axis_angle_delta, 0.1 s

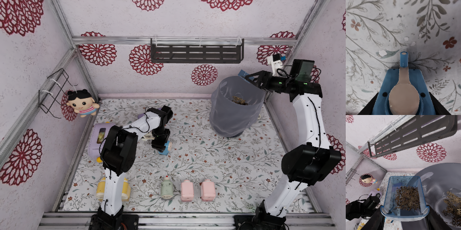R 492 -279 383, 67 66 -33, 38 -69 -61, 55. L 355 115 51, -2 -9 -100, 97 -26 0, 57. Camera -131 59 879, 65 0 -76, 0 -100 0

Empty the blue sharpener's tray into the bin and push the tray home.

right position: -0.5 0.1 0.6; rotation: 0.70 0.67 -0.26 20.0; gripper: 5.3
left position: 0.0 0.1 -1.1; rotation: 0.52 0.81 0.26 0.5; gripper: 4.7
